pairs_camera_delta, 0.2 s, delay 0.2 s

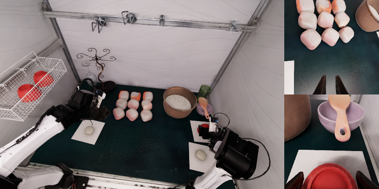R 427 221 864, 3 -31 95, 100 6 -2, 80. L -190 100 702, 44 12 89, 89 -1 -45, 17. Camera 804, 4 -69 -72

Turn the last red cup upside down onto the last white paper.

R: position x=-5 y=-3 z=+1 rotation rx=+3.3 ry=-1.5 rz=-1.6 grip=-6 | L: position x=+0 y=+0 z=+0 grip=-1
